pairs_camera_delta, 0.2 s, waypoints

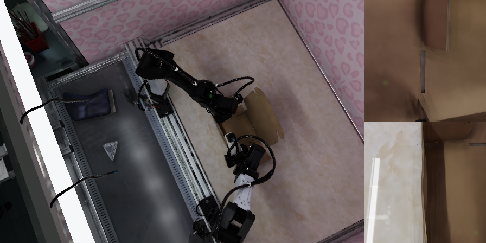R 206 112 1354, -28 -42 86, 91 -41 10, 2. L 186 -18 1385, 39 34 86, 42 76 -49, 0. Camera 1386, 0 -22 -98

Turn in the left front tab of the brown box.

R: rotation rx=+0.0 ry=-0.1 rz=-0.1 grip=-2 | L: position x=+6 y=+1 z=-4 rotation rx=+0.3 ry=+1.6 rz=-0.1
